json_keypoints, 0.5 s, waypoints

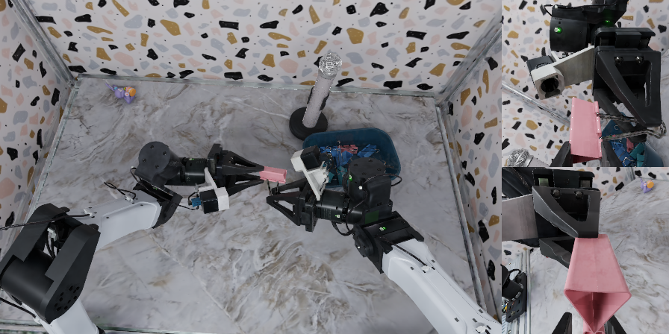R 297 -55 221, 23 93 -30, 81 -35 -46, 23. L 326 -16 254, -3 -99 11, -56 -7 -83, 24. Camera 24 -8 873, 46 1 -89, 6 -100 2
{"right": {"points": [268.6, -165.8, 256.6, 279.3, -47.1, 230.9, 314.1, -62.3, 211.0]}, "left": {"points": [330.1, 102.9, 240.1, 313.8, -17.9, 235.5, 338.1, -14.7, 271.6]}}

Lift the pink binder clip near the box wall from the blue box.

{"right": {"points": [293.5, -221.6, 261.7, 323.2, -114.9, 210.3, 347.3, -142.8, 185.6]}, "left": {"points": [324.3, 102.6, 198.7, 316.4, -17.6, 184.3, 344.7, -16.7, 207.2]}}
